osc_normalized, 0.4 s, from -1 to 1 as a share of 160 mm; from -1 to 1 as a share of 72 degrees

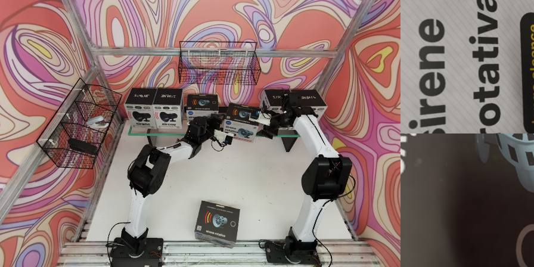R 480 -212 217, 45 45 -77, 89 -24 38, 73. L 510 -39 206, 72 -68 -14, -15 5 -99, 77. Camera -155 54 881, 66 2 -75, 3 -100 0

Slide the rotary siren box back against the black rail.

[-0.119, -0.177, 0.077, -0.022, 0.001, -0.108, -0.59, -0.117, 0.188, 0.063, 0.008, -0.005, 0.022, -0.69]
